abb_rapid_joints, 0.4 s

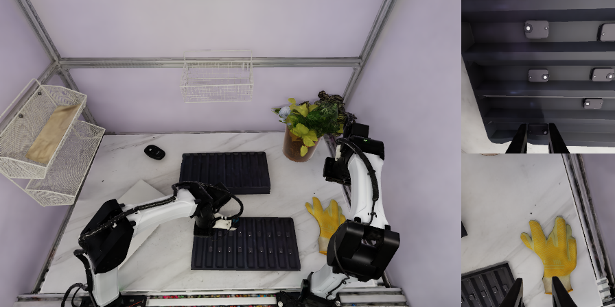R joints -19 92 94 -75 0 -1, 331 -410 212, 28 -9 -96, -30 -95 0, 27. L joints -52 110 81 -58 0 42, 229 18 47, 3 -3 -100, -100 6 -3, 17. Camera -121 -55 905, 63 -2 -77, -2 -100 0
T_ROB_R: MoveAbsJ [-19.1,92.4,94.2,-74.5,-0.4,-1.0], vmax, fine, tool0;
T_ROB_R: g_MoveTo 26.8;
T_ROB_L: MoveAbsJ [-51.7,110.4,81.3,-58.4,-0.1,41.6], vmax, fine, tool0;
T_ROB_L: g_MoveTo 16.7;

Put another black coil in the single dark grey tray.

T_ROB_R: g_MoveTo 26.7;
T_ROB_L: MoveAbsJ [-52.7,111.9,83.6,-57.9,-0.3,39.0], vmax, fine, tool0;
T_ROB_L: g_MoveTo 1.4;
